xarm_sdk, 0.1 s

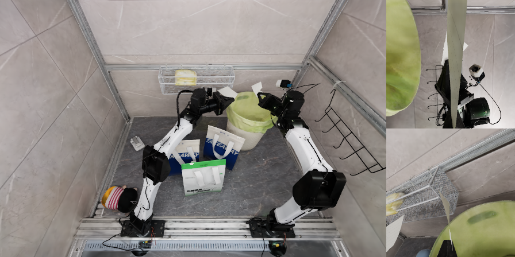R 516 -266 402, 93 35 -9, 26 -82 -51, 0. L 478 -119 400, 34 -94 3, -1 3 100, 0. Camera -122 62 887, 65 1 -76, 0 -100 -1
right.set_servo_cartesian([515.6, -266.2, 402.1, -100.5, -58.7, -60.3])
right.set_gripper_position(3)
left.set_servo_cartesian([477.9, -119.4, 400.4, 88.3, 0.2, 19.6])
left.set_gripper_position(2)

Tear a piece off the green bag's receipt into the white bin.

right.set_servo_cartesian([509.1, -250.0, 408.3, -98.4, -61.0, -56.2])
right.set_gripper_position(0)
left.set_servo_cartesian([479.7, -124.0, 390.3, 88.9, 0.8, 19.4])
left.set_gripper_position(0)
